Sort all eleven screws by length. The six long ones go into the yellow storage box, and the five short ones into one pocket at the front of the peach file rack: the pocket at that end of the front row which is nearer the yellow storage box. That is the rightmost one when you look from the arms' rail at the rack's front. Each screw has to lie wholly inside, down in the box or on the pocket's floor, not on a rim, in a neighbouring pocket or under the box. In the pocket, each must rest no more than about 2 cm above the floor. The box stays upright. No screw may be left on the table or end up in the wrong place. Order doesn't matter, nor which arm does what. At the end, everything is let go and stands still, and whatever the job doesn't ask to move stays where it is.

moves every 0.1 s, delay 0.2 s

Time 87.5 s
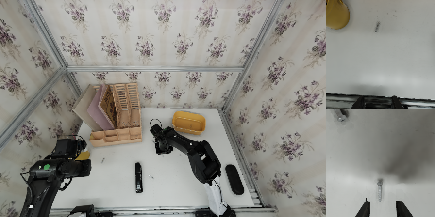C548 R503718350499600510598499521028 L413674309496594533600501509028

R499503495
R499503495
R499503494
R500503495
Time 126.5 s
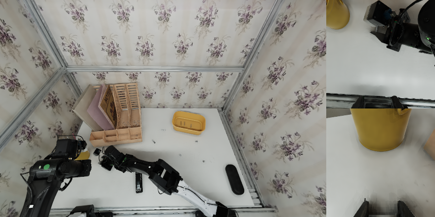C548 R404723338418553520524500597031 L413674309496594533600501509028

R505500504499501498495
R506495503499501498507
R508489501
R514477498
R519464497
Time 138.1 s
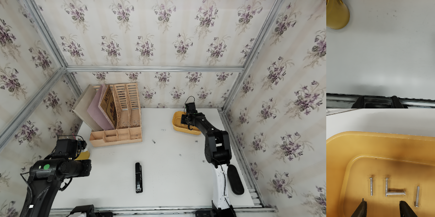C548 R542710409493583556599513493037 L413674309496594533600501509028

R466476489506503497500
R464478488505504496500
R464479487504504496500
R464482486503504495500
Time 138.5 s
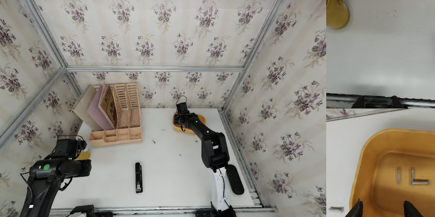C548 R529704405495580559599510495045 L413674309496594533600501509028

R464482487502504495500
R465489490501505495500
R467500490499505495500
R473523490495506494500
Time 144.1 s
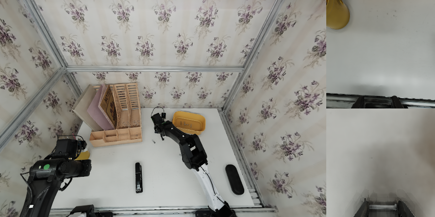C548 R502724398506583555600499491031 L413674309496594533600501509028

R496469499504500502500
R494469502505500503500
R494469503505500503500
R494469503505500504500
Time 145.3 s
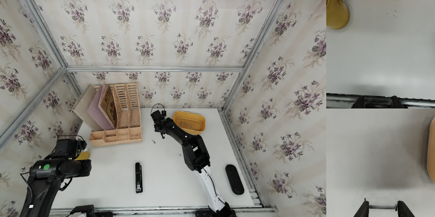C548 R503714396506584554600499491031 L413674309496594533600501509028

R502506500
R502507500
R502507500
R502507500
R502506499
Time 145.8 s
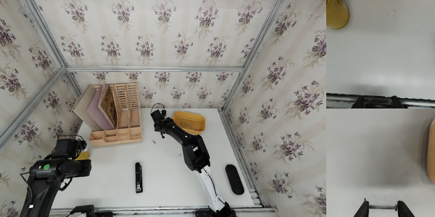C548 R502714396505584555600500491031 L413674309496594533600501509028

R502503500
hold
hold
R503493498
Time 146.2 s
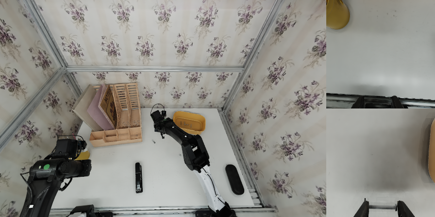C548 R503715396506584554600499491031 L413674309496594533600501509028

R505485497501500500500
R512474498501500501500
R518462498502500502500
R525454499503499503500
R531448502503499505500
R535456505503498506500
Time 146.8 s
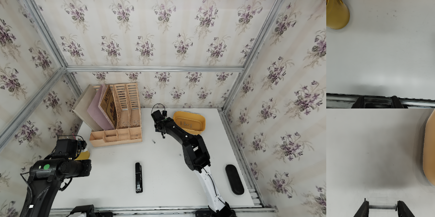C548 R505713395507584553599498490031 L413674309496594533600501509028

R537467505501497506500
R537482505500497506500
R535488507500496506500
R532492508500496507500
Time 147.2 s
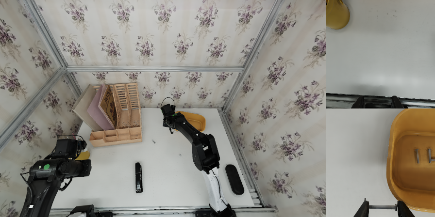C548 R518703398506584554599501487031 L413674309496594533600501509028

R531491510500495507500
R530491510500495507500
R530494510500495506500
R529499508498495506500
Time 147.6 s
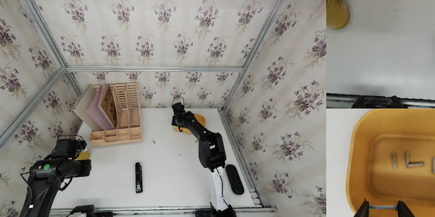C548 R532706401504586550599504485031 L413674309496594533600501509028

R528505508497495505500
R527511508495495505500
R525516507494495504500
R515514503494495503500
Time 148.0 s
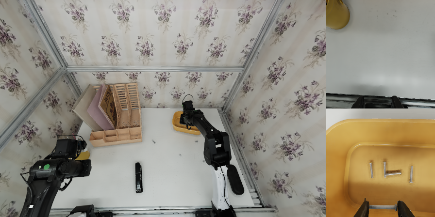C548 R544707404501588548598507484031 L413674309496594533600501509028

R510514500494495503500
R507511501496495503500
R506511502497495503500
R506511501497496503500
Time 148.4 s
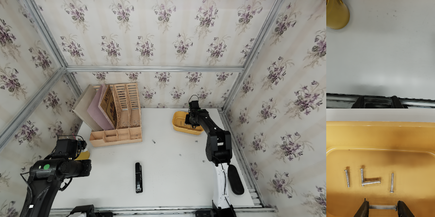C548 R553712406501591542598507483031 L413674309496594533600501509028

R505507501498497503500
R502505502499497503500
R499504502499497503500
R498505502500497502500
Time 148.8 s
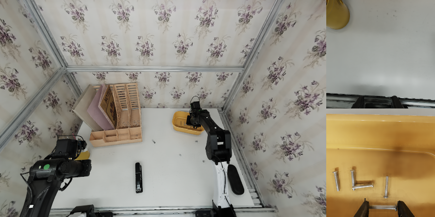C548 R555716406500592539598507483031 L413674309496594533600501509028

R498507501499497502500
R498508500499497502500
R499508501500497503500
R499506501500497503514
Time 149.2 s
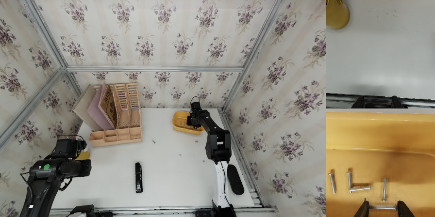C548 R556718406500592539598507483031 L413674309496594533600501509028

R498503502501497503500
R497503501501497502500
R496503501500497502494
R496503500500497502495
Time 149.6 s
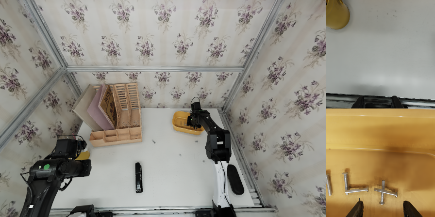C548 R556719406500592538598507483044 L413674309496594533600501509028

R497503500500497502494
R497502500500497502500
R498501500
hold
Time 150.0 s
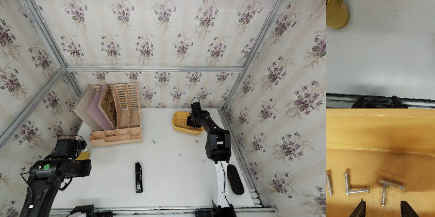C548 R556720406498592538599508485037 L413674309496594533600501509028

R500502499
R501502499
R501502499
hold
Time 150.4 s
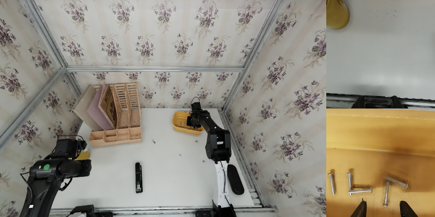C548 R555719407497592539599509487036 L413674309496594533600501509028

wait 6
R499492499
R498484498
R492473495501498500500
R486461493502496501500
R478451491504493501500
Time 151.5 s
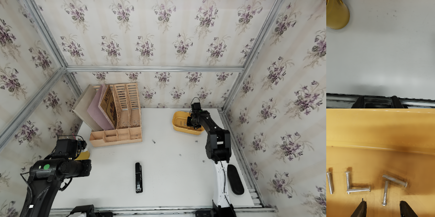C548 R555720406497593537599509486036 L413674309496594533600501509028

R469442489506490501500
R462440486508487501495
R460446482507487501495
R461458478505487500494
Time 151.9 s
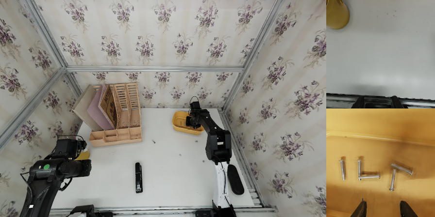C548 R551714403495593537599509492035 L413674309496594533600501509028

R462466477504487499500
R461473475504486498500
R460475475504485498500
R460477478506485498500
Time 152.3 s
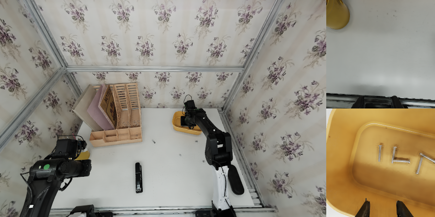C548 R539706396490592538600508505028 L413674309496594533600501509028

R460478481507486498500
R460482483507486498500
R460484485507486499500
R460486486506486499500
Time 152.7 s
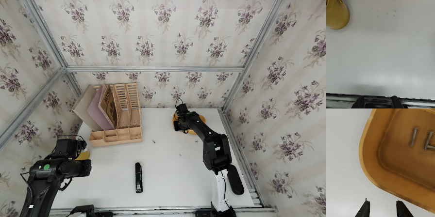C548 R527707388487593535598506520028 L413674309496594533600501509028

R461487487506486499500
R460488488506486499500
R459492488505487499500
R459497488504487499500
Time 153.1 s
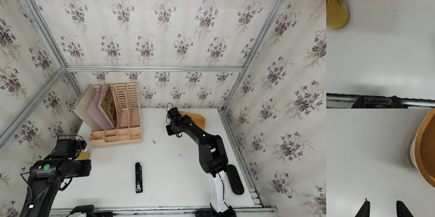C548 R515709382484593534594504535028 L413674309496594533600501509028

R460502489503487499500
R460507490502487499500
R462509491501487499500
R470502496502491500500
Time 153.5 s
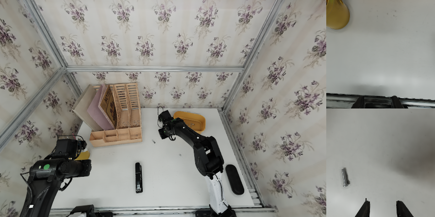C548 R503711377480593532588502547028 L413674309496594533600501509028

R472497499503492500500
R474495501503493501500
R475496501503493501500
R478498498502493501500
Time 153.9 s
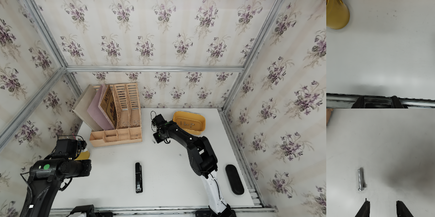C548 R495716374480594529583501555028 L413674309496594533600501509028

R483496498502495501500
R485496501502496501500
R486495503503497502500
R485496503503497502500
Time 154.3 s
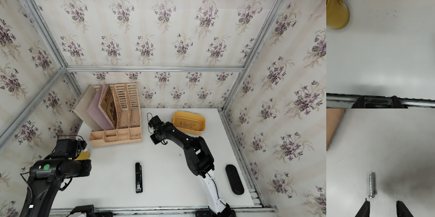C548 R491718373480594527580500560028 L413674309496594533600501509028

R486497502502497502500
R485499502502497502500
R486498502502497502500
R487494502502498502500
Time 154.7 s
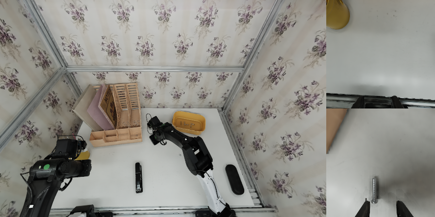C548 R490720373479594527579500561028 L413674309496594533600501509028

R488490503503498503500
R488489503503498503500
R489489503503498503500
R490489502502498502500
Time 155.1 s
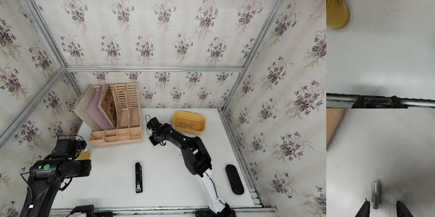C548 R489722373480594527579500562028 L413674309496594533600501509028

R491490502502499502500
R494493501
R499498499
hold
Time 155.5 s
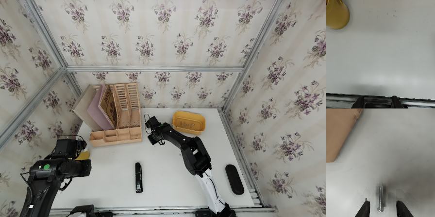C548 R486720374477593529578500563028 L413674309496594533600501509028

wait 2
R501505500
R500510501
R500514501
R499517501
R500517501
R501516500
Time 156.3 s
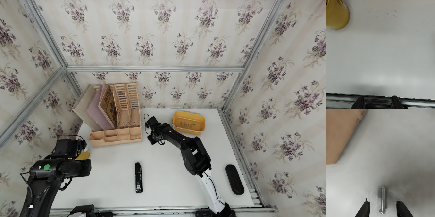C548 R486720374477593529578500563028 L413674309496594533600501509028

R501513499499500500495
R502512498499500500495
R502512497499500499494
R503512497499500499494
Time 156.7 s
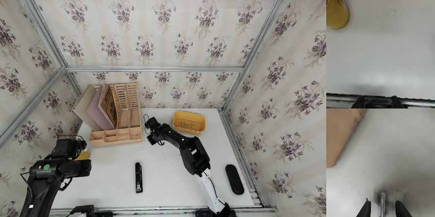C548 R485722375476593530578500563025 L413674309496594533600501509028

R503510498499500499494
R503510498499500499494
R503508498499500499494
R502506499499500499494
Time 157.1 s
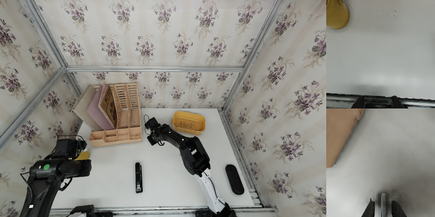C548 R485723374476593529578500563017 L413674309496594533600501509028

R501504499500500499495
R502503499500501499495
R502503499499501499495
R502503499
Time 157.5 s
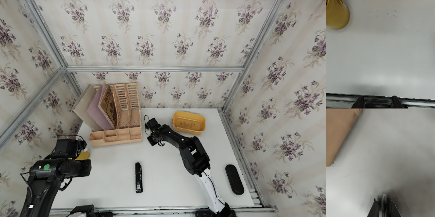C548 R485724374476593529578501563006 L413674309496594533600501509028

R502503499
R502503499
R502503499
R503497498499500499507
R503492498
R505479496
R506466494
R504466495
R502467498
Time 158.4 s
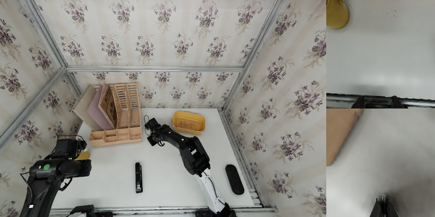C548 R485724373476593528578501563004 L413674309496594533600501509028

R500468502504500502500
R498468505505500503500
R497468505505500503500
R496470506505500504500
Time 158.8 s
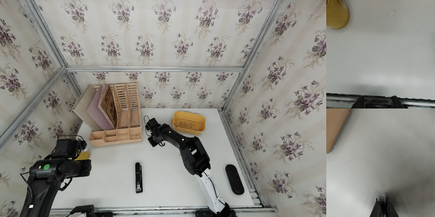C548 R487723371480595524578501563004 L413674309496594533600501509028

R495476507505500504500
R496486506504500503500
R498498503
R499504502
